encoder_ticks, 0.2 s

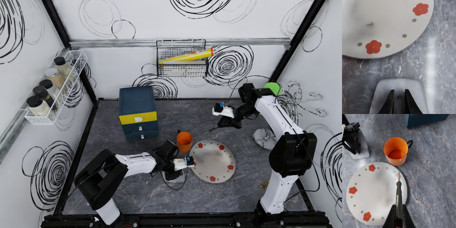R joints 4 111 105 -77 -36 -79, 381 -175 208, 5 59 -81, 100 -9 0, 9. L joints -43 96 44 -11 21 35, 218 18 41, 6 -56 -82, -99 -12 0, 17. Camera -119 74 886, 64 -1 -77, -1 -100 1
2094,3310,3239,1169,1639,1149,9,1556,3136,2553,1918,2291,2449,17

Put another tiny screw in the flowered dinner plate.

2094,3310,3239,1169,1639,1149,0,1561,3141,2541,1938,2294,2462,17
